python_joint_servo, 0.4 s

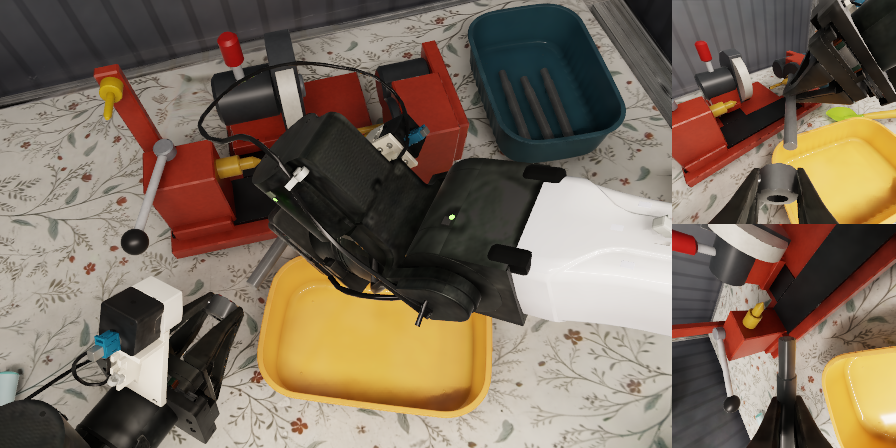R joints 48 91 70 -25 15 91, 318 -1 179, 62 34 -71, -49 -53 -69, 12. L joints -42 49 17 18 -1 0, 241 92 179, 73 -64 -25, -66 -75 0, 28. Camera 61 -12 625, 48 -4 -88, -22 -97 -8
right.servo_j([0.846, 1.590, 1.220, -0.443, 0.268, 1.590])
right.gripper.move(0.012)
left.servo_j([-0.725, 0.851, 0.292, 0.312, -0.010, -0.002])
left.gripper.move(0.028)

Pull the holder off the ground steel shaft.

right.servo_j([0.760, 1.598, 1.241, -0.542, 0.044, 1.311])
right.gripper.move(0.000)
left.servo_j([-0.692, 0.634, 0.369, -0.118, -0.248, -0.097])
left.gripper.move(0.015)
